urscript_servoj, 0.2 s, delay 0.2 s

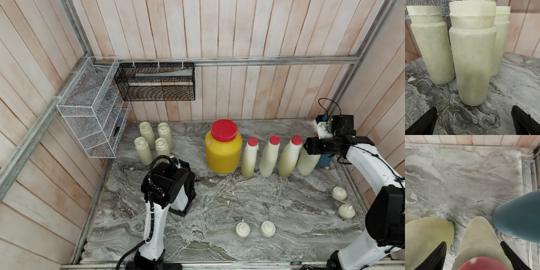R joints -3 96 79 -34 -7 -8, 447 -316 176, 61 8 -79, 11 -99 -2, 65. L joints -20 125 34 78 -52 -10, 422 290 49, 84 52 -14, 53 -85 0, 90. Camera -139 101 911, 66 4 -75, 3 -100 -3
servoj([-0.0595, 1.6782, 1.3712, -0.5985, -0.1150, -0.1322]) # right
rq_move(77) # right
servoj([-0.3443, 2.1847, 0.5910, 1.3680, -0.8988, -0.1774]) # left
rq_move(10) # left

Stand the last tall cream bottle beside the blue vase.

servoj([-0.0778, 1.5720, 1.4751, -0.8709, -0.1117, -0.1772]) # right
